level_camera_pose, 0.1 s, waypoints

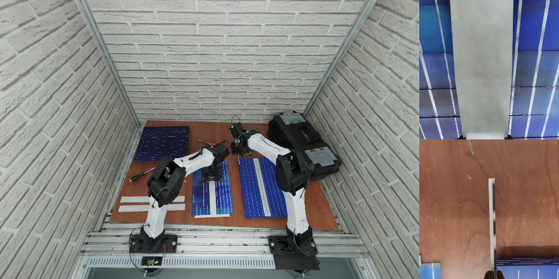R 170 804 577, 2 93 36, 100 -3 3, 3. L 15 832 408, 2 100 -1, 100 -1 4, 28. Camera 878, 0 77 64, 100 0 0
R543701394502593536600497503003 L504708352502600499600499504028

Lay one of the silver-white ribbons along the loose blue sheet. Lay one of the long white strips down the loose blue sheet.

R542698394500592538600499504000 L503714351499600499600501505025
